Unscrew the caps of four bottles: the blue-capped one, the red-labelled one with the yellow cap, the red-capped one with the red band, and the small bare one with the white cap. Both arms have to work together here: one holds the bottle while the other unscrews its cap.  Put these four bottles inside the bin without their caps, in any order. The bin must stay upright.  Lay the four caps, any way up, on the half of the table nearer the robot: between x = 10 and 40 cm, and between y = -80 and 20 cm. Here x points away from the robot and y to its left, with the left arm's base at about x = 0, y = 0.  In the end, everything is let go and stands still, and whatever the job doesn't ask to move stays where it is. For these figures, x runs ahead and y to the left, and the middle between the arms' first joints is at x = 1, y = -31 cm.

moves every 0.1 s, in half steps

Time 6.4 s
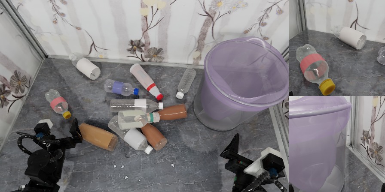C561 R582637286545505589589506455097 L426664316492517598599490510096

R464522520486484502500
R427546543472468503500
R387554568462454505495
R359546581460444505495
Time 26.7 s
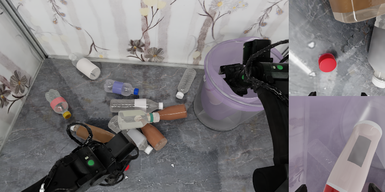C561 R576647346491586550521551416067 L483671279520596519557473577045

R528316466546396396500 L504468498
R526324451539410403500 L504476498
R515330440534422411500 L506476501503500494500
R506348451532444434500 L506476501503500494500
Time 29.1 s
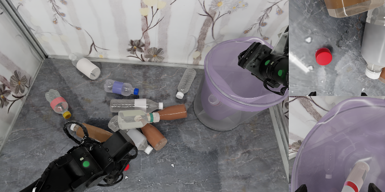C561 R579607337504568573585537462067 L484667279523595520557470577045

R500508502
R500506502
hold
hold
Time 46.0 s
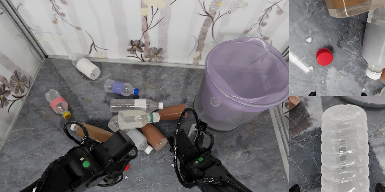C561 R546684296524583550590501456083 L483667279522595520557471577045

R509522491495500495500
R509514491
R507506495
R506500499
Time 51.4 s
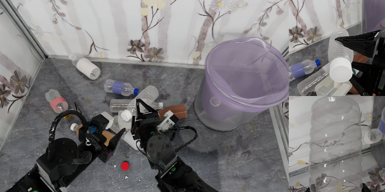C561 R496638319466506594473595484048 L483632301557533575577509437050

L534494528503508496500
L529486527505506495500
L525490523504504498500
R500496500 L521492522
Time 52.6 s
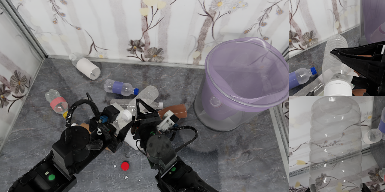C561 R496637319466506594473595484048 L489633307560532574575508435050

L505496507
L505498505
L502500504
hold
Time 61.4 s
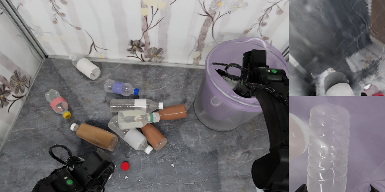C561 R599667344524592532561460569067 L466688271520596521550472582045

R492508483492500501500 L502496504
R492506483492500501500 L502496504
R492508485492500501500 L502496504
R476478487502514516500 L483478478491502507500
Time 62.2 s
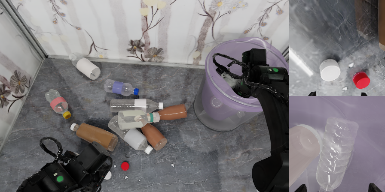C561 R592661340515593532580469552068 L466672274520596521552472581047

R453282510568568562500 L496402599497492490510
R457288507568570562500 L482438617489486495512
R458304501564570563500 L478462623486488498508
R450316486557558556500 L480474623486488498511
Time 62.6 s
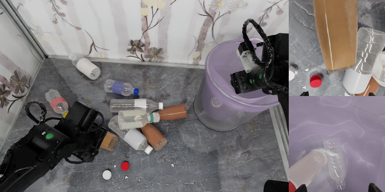C561 R587634340508584554597482514068 L464659297521595524542469585063

R443318477552546550500 L481478625485490496508
R447340480547528537500 L485484627485490494511
R458360487542516527500 L487488628485490494507
R477396495532510516500 L489498628487488491500
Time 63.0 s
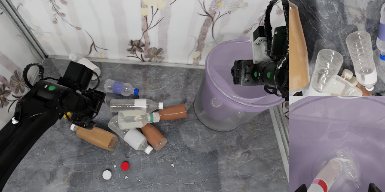C561 R580617337505576565600495497068 L462654323522595525533469589075

R488422499525506511500 L489504628489488491500
R494436499521502508500 L492504656507488487500
R496438498521502506500 L496500686522488485500
R496438498521500506500 L499526629515494488500
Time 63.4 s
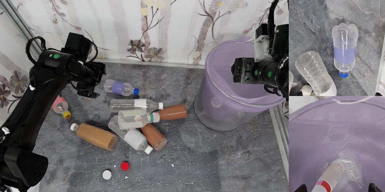C561 R579616337505575566600498495068 L461652352524590535525459588075

R496438498521500504500 L501552562499498494500
R496442500519500504500 L502552504488500497500
R498454502516500502500 L506532497492502497500
R498472504510500501500 L506520499496502497500
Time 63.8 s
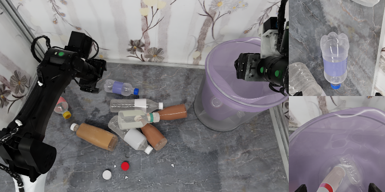C561 R579608336504569572600499495068 L461657357524591535524460588075

R500494504 L506516499496502497500
R500508504 L504516500496502497500
R500510504 L506516499496502497500
R500512504 L504516500
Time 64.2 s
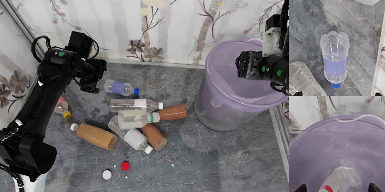C561 R579607336504568573600500495068 L461657356525591534524460589075

R500512504 L502514500
R500510504 L500510500
R500510504 L498504500
R500510504
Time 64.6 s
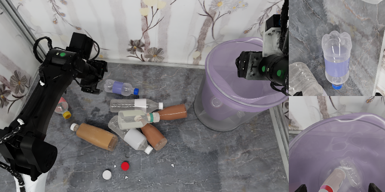C561 R579607336504568573600500495068 L462659356526591533524461589075

R500510504
R500510504
R500510504
R500512502
R500510500
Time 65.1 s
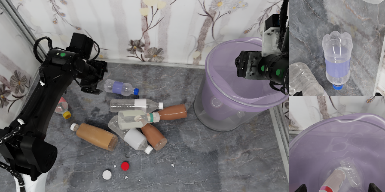C561 R579608337504568573600500495068 L461659356525591533524461589075

R500506498
R500504496
R500504498
R500504498
R500504498
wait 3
L504526514500500496500
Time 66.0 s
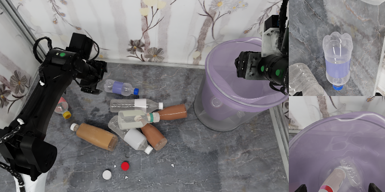C561 R579608337504569572600500495068 L461659356525591533524461589075

L505552526499502492500
L506562530497502492500
L508578533497502492500
L514572533
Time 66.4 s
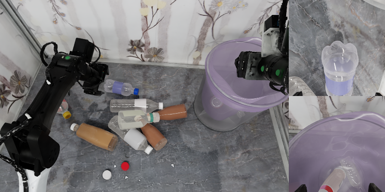C561 R579608337504569572600500495068 L461670360528591530523463590075

L518558532503502496500
L517534524
L517528520
L516526518
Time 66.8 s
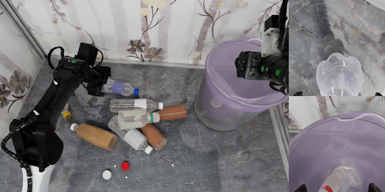C561 R579608337504569572600500495068 L462677363529591531523462590075

L518526518
L518526516
L518518514
L518508514
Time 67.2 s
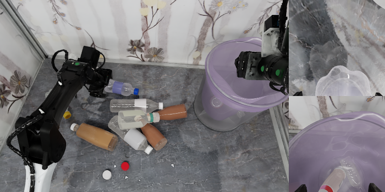C561 R579608337504569572600500495068 L462683364529591530523463590075

L518502516
L518504516
L518508514
L515506508
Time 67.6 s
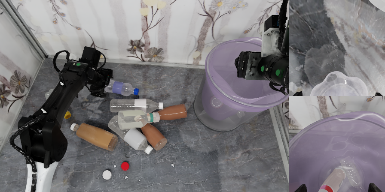C561 R579608337504569572600500495068 L463684366529591531523462590075

L513500507
L513494507
L513494505
L513494505
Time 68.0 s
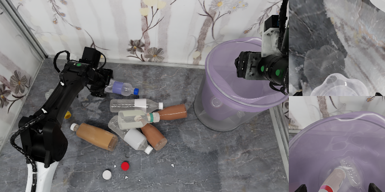C561 R579608337504569572600500495068 L463685366529591531523462590075

L513496505
L512496503
L510498501
L508498501
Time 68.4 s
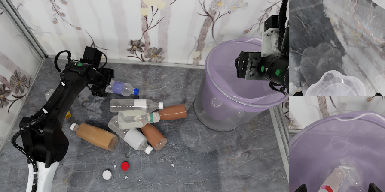C561 R579608337504569572600500495068 L464684367530590532523461589075

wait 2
L498502496
L498502496
L498502496
L498502496
L498502496
L498502496
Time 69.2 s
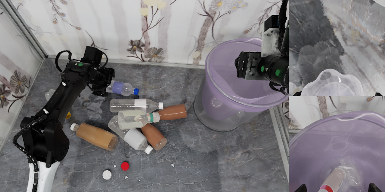C561 R579608337504569572600500495068 L465684367530590532523461589075

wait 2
L498496500
L500494502
L500494502
L500494502
L500494502
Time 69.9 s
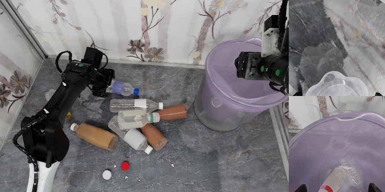C561 R579608337504569572600500495068 L465685366530590531523462590075

L500494502500500500460
L500494502500500500460
L500494502500500500460
L500502500500500500460
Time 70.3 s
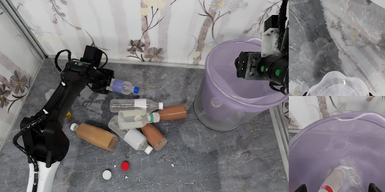C561 R579608337504569572600500495068 L465683367530590532523460589056

L500510496498500500460
L500510496498500500460
L500484498502500500490
L500456504508500497490
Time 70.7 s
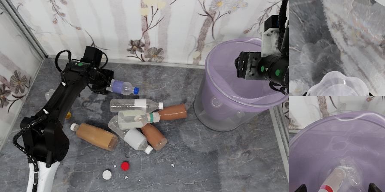C561 R579608337504569572600500495068 L465684367530590532523461589056

R472484487510508531500 L503412510517502494490
R442468473517518560500 L506368515527502491490
R415454432521520578500 L532290545558508477490
R397414399530522583500 L555224572584514462490
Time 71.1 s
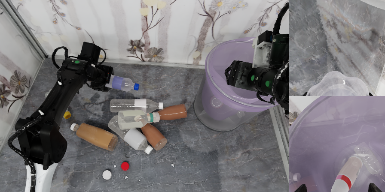C561 R571617330494573568596522485068 L466673369534585539522452585056

R395392378536520584500 L576226527589524451490
R399394377536522586500 L587256471582532448490
R405422382531520589500 L587312401568536448490
R410446388525520592500 L597324384572538445490
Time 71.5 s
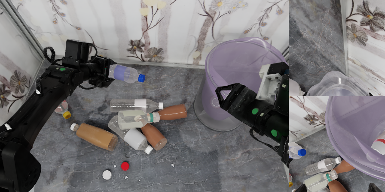C561 R556611308476560576579558479068 L475649360555564554518428567056

R418460391523520594500 L598320376581538440490
R424460390524520596500 L592304374589538437490
R437462393528524597500 L581290365601538432490
R449464395528526599500 L573284352610538428490
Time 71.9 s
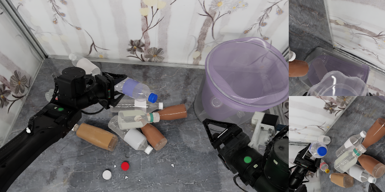C561 R542616287460544580546585476068 L488637337576532556506410543056

R443468390534510597500 L565354339591536437490
R436464383539496592500 L562424325572536445490
R427490428526488567500 L549480351544532463490
R424512475511488543500 L537498391527524475490
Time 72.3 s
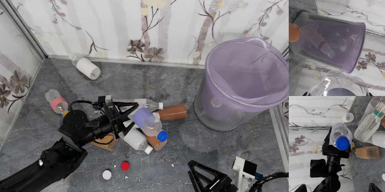C561 R528623267442521579514598484068 L498640312589508544495404527056

R449512526503500522500 L518462446528512479490
R469516540499506508500 L505448477526506481490
R489484529507508509500 L499448492522502485490
R500462516513506510500 L500456496519500488490
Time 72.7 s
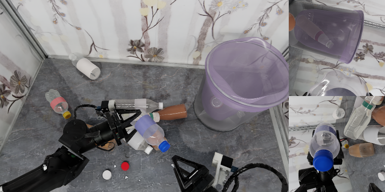C561 R522632272443528577514596476068 L500638308591502542492403522056

R505450507516506512500 L500464496517500490490
R504456503513504510500 L500466496515500490490
R504460503513504509500 L498470496513500492490
R504460502513504509500 L500478496511500493490
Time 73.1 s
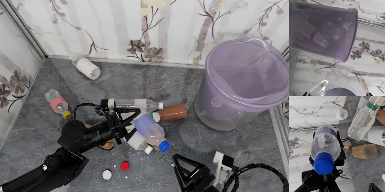C561 R522631273443525578512597478068 L500635308591498541489402518056

R504464502511502509500 L500484496507500495490
R502472502509502505500 L500490498
R502484502 L500496498
R500492502
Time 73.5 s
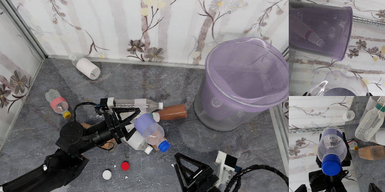C561 R523627273443520580509598482068 L500634307591495541487402515056

R500494500
R500496500
R500496500
R498496500
R498496500
